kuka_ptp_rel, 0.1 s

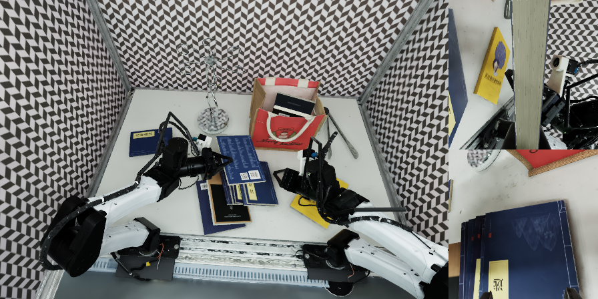R joints 36 48 23 -10 -3 45, 228 -127 125, 62 51 -59, 9 -80 -60, 45. L joints -29 63 25 20 38 -76, 236 56 188, 35 -90 -24, 6 -24 97, 8. Camera -170 45 867, 55 3 -83, 6 -100 0

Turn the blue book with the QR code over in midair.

R: PTP_REL {A1 8.12, A2 -1.79, A3 -1.60, A4 6.52, A5 8.59, A6 7.11}
R: GRIP(45.8)
L: PTP_REL {A1 -0.95, A2 3.40, A3 0.58, A4 5.95, A5 -2.88, A6 -2.32}
L: GRIP(0.0)
